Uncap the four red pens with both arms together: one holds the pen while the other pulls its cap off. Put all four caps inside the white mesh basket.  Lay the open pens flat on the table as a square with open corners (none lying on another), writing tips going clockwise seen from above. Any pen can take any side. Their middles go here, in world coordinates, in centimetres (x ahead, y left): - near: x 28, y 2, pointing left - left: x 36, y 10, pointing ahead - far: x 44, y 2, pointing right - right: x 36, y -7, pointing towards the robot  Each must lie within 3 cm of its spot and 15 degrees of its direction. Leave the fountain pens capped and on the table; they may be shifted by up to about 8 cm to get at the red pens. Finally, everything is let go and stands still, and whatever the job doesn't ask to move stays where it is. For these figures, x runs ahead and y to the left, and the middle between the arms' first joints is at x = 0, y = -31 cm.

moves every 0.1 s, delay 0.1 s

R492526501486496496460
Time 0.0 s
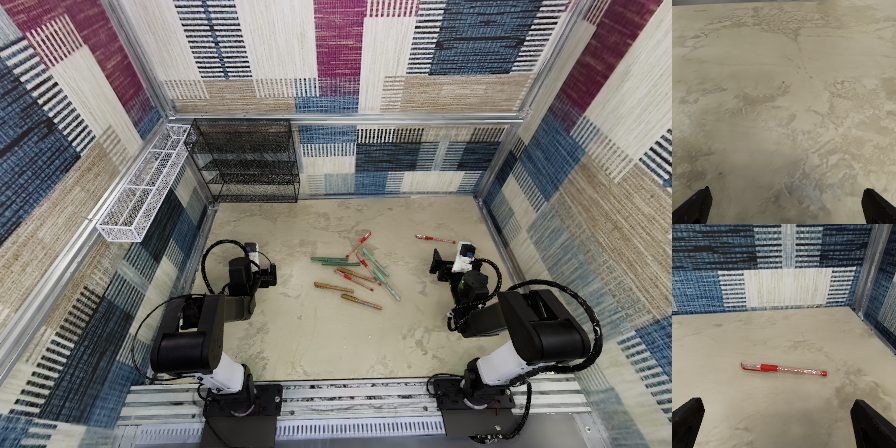C551 R592693377508515599600502491093 L434712378498556583600502501093

R485553502471491492460
R471556512464486489467
R461549520463481488487
R453538519464478488493
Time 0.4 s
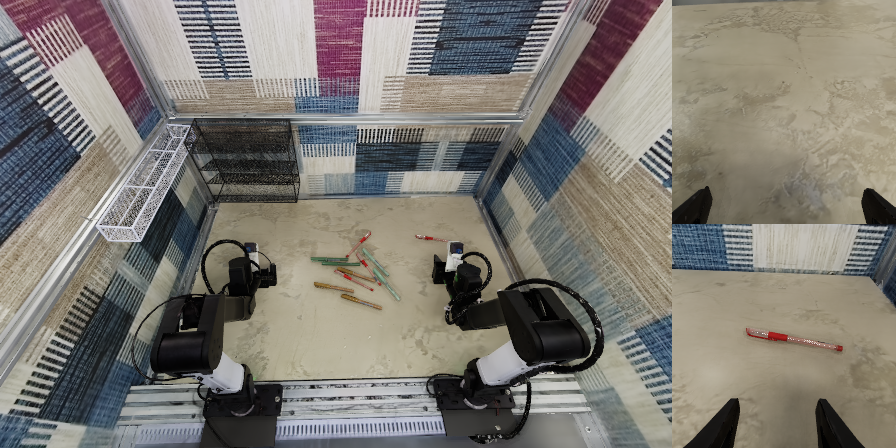C551 R585704382500538592600493503042 L434712378498556583600502501093

R451535512463477487500
R449531498463477487500
R448527489463476487500
R450523477463476486500
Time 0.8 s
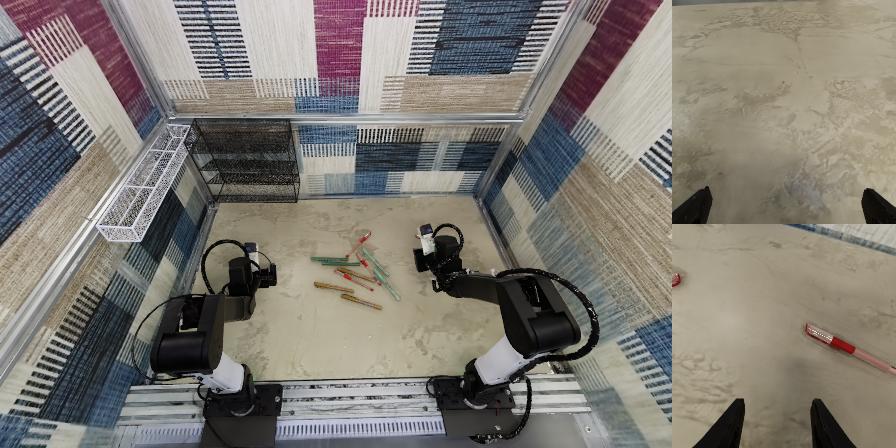C551 R568707390486563576595486529042 L434712378498556583600502501093

R452519469463476486500
R455514459464475485500
R457511452465475485500
R461507443465475484500
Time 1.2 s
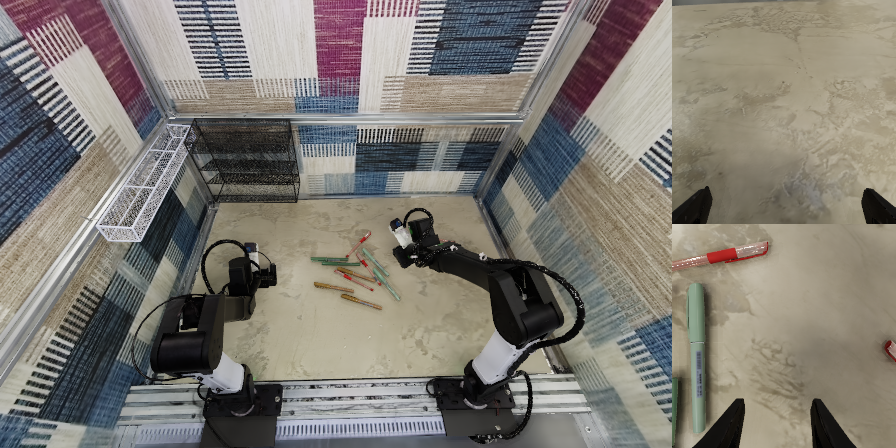C551 R550707386478584550582487556042 L434712378498556583600502501093

R463504438465475483500
R463501440470476484500
R463498443474476486500
R466506454481480489500
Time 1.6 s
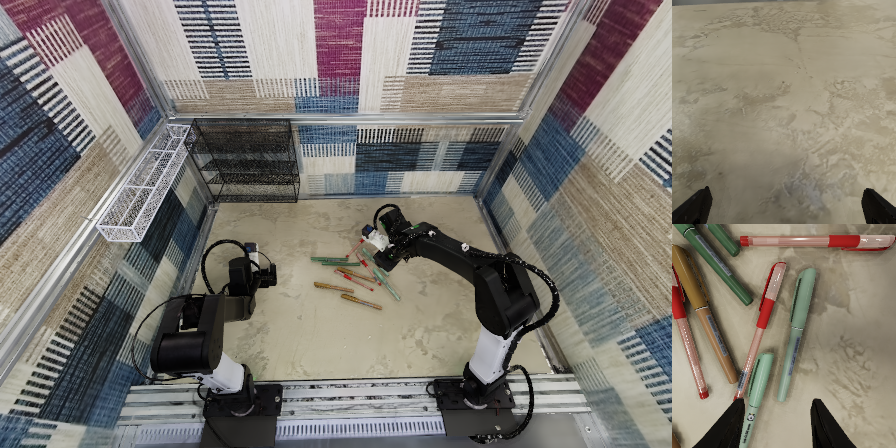C551 R533704374480595524563494578042 L434712378498556583600502501093

R468512467487484492500
R485521473489490493500
R499524477490494493500
R507517483492498495500
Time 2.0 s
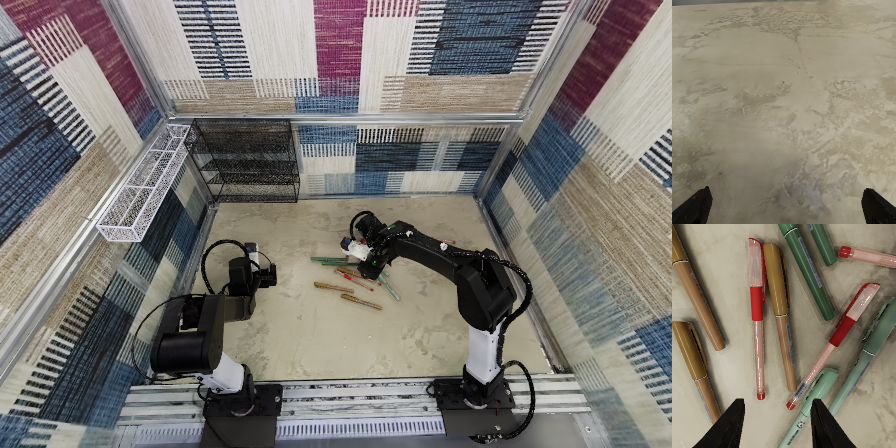C551 R524708367482598513551498586042 L434712378498556583600502501093

R508512486493499496500
R507510488494499496500
R507509489494499496500
R507509489494499496500
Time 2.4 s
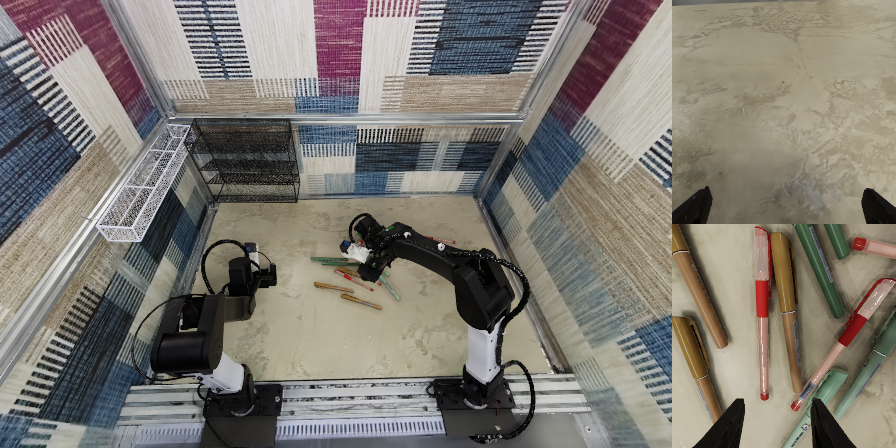C551 R524708367483598512550498586042 L434712378498556583600502501093

R507509489494499496500
R506508490495500497500
R504505492496500498500
R502502495
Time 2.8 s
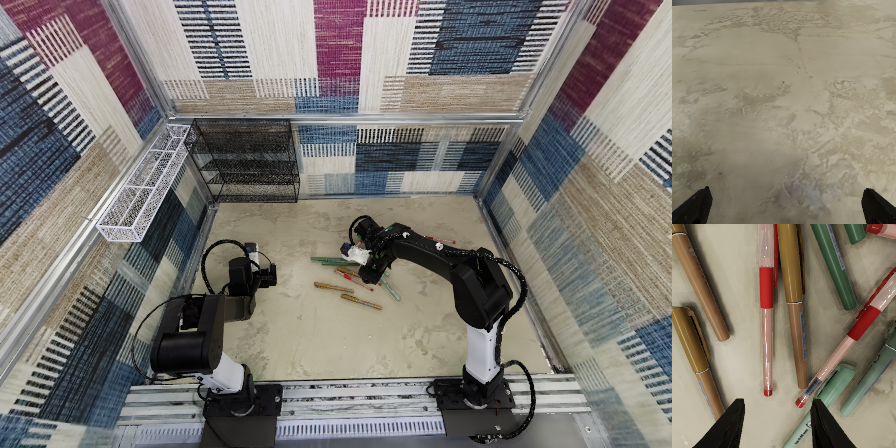C551 R525710364485599508550500587042 L434712378498556583600502501093

R501501497
hold
hold
hold
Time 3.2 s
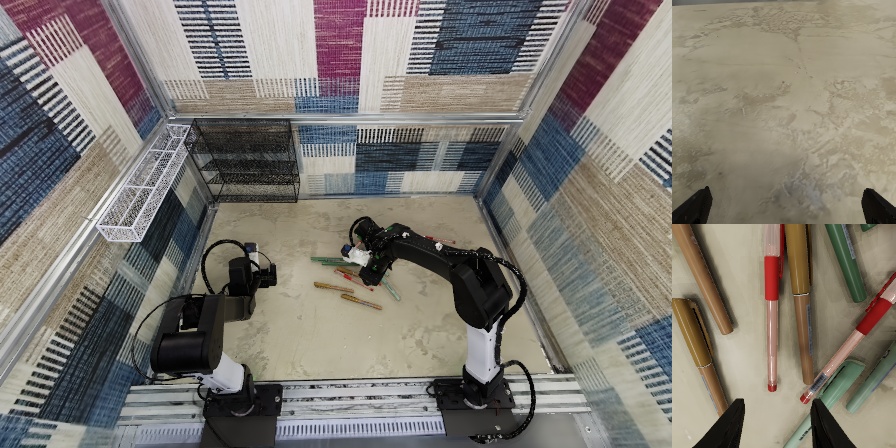C551 R526711364486599507550501587042 L434712378498556583600502501093

hold
R495508501501502500485
R492516502501503499485
R489522501501503499492
R488524502501502499500
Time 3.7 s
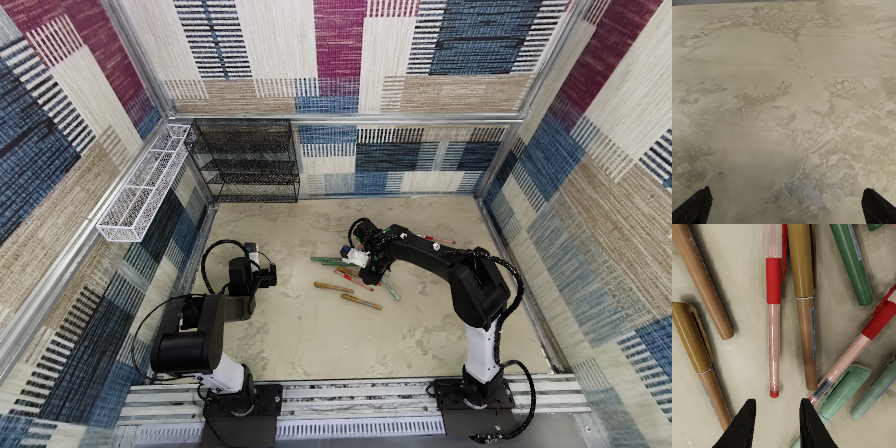C551 R524715363487599505551502586028 L434712378498556583600502501093

R491520504
R494517506503501500500
R499515503502501499500
R502515500501501498500
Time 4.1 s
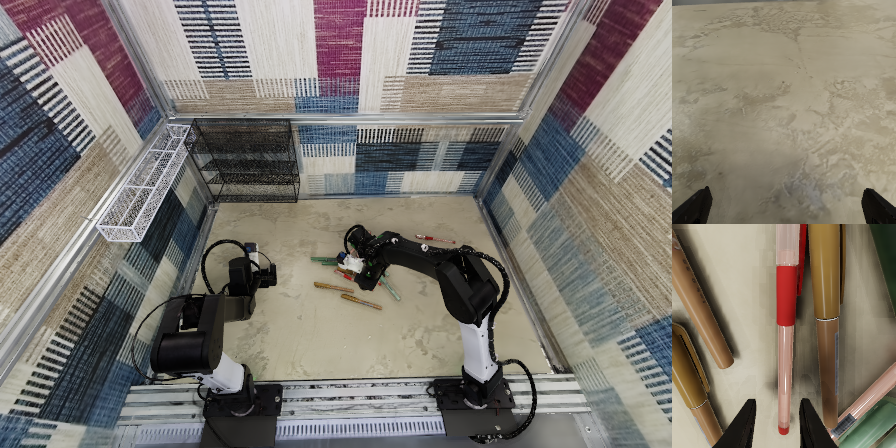C551 R522721362488599504551503586028 L434712378498556583600502501093

R502510501
R501506502
R499502504
R499501504
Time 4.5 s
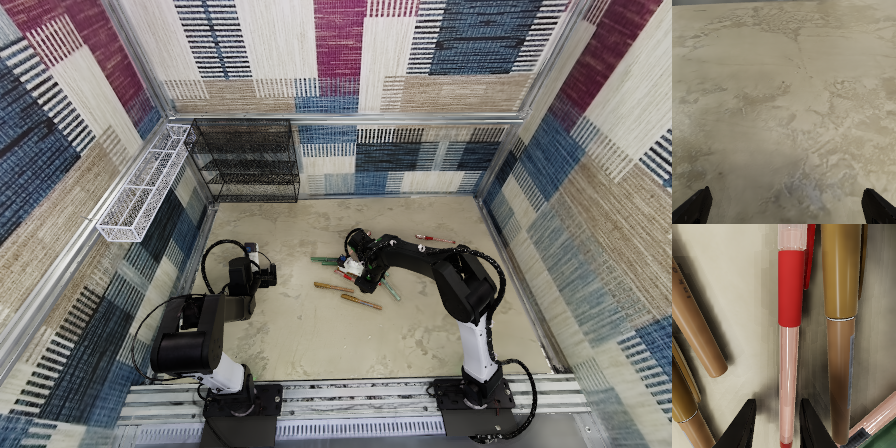C551 R523723361489599503551503586028 L434712378498556583600502501093

R499501504
R499501504
R499501504
R499501504
R499501503
R499501502
hold
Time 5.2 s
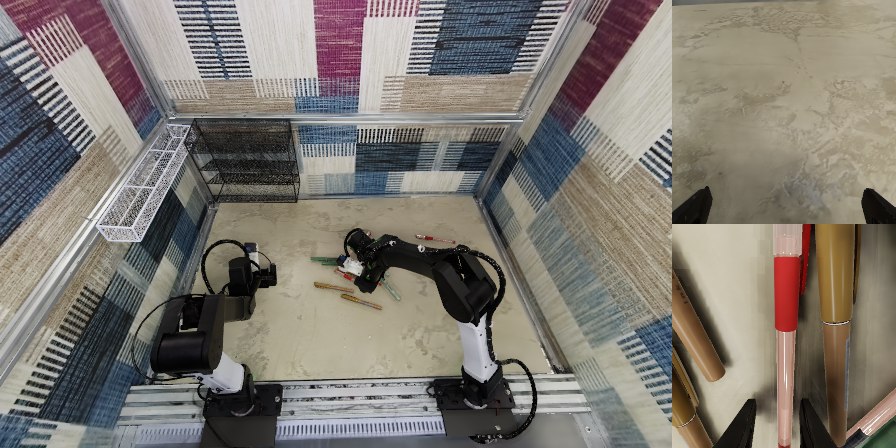C551 R523724362489599505551502586028 L434712378498556583600502501093

hold
hold
hold
R502503500499500500472 L512510484487503491460
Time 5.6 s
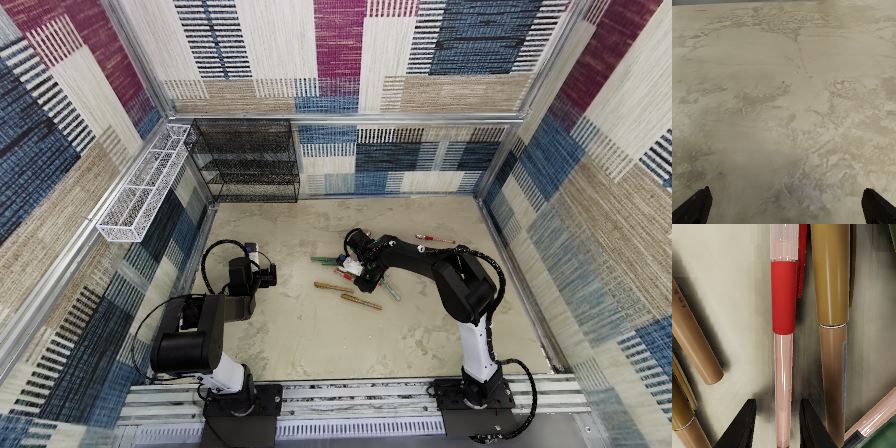C551 R523724362489599505551501586028 L434712378498556583600502501093

R503506500498500499472 L524520469475507483460
R504506499498500499489 L529496472474508472463
R504506498498500499493 L529465485479507465484
R507490494496500498493 L524438490483503461492
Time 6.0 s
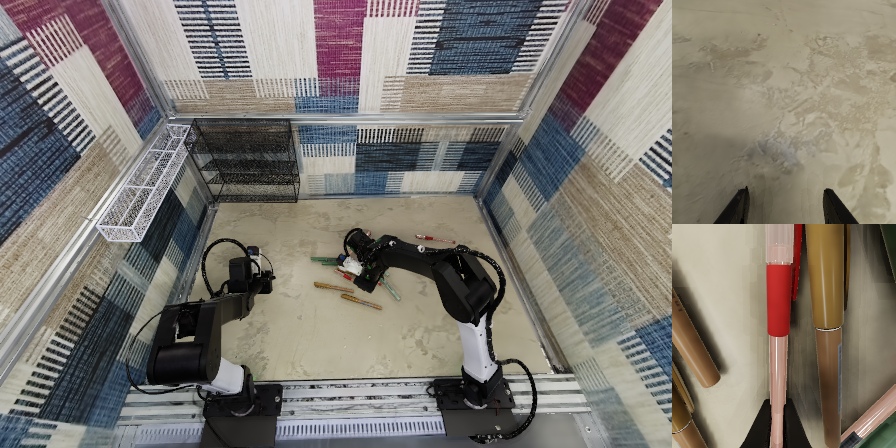C551 R523724363489599506551500586007 L440713372514571569599483497038

R511474489495500497493 L523428485483502459500
R500459487493502503493 L525427472482502459500
R487444487491503510493 L526426464482502459500
R461432490490505523492 L527425458483502461500
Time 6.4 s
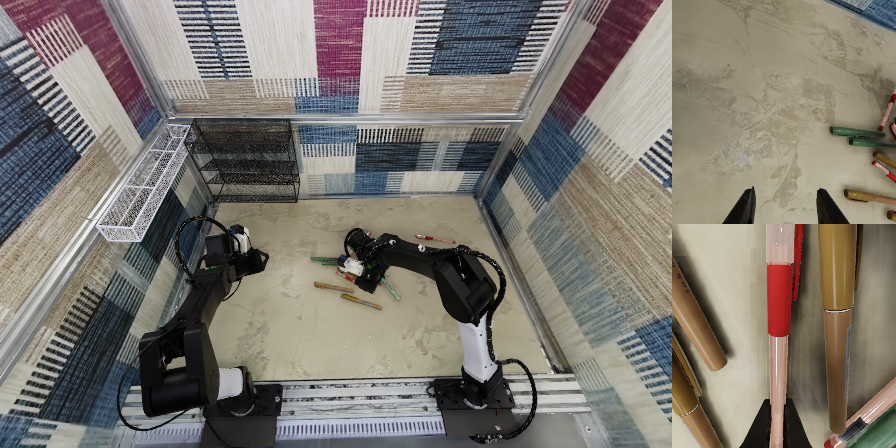C551 R523720360490599500552505585008 L442688371538568563587451501038

R440424493489506533492 L528423455484501462500
R430424488486505538492 L526424456488501465500
R427426482482503540492 L524426457491501468500
R429427475478499539492 L520435462494501474500
